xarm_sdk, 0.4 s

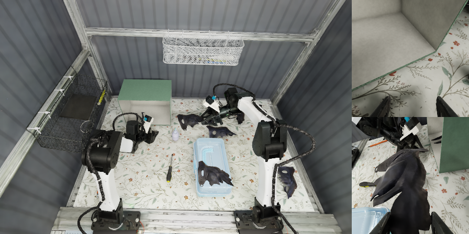R 433 -96 170, -6 88 -47, 97 -5 -24, 46. L 454 182 34, 69 -50 -52, -53 -84 10, 53. Camera -114 58 877, 62 -1 -78, -1 -100 1
right.set_servo_cartesian([432.7, -95.6, 169.7, -153.4, -58.2, 63.7])
right.set_gripper_position(434)
left.set_servo_cartesian([454.5, 181.9, 33.5, 169.0, -58.0, -22.9])
left.set_gripper_position(501)

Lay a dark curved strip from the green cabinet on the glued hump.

right.set_servo_cartesian([432.7, -95.5, 170.0, -153.2, -58.3, 63.6])
right.set_gripper_position(331)
left.set_servo_cartesian([495.1, 243.7, 56.0, 180.0, -52.6, -7.2])
left.set_gripper_position(377)
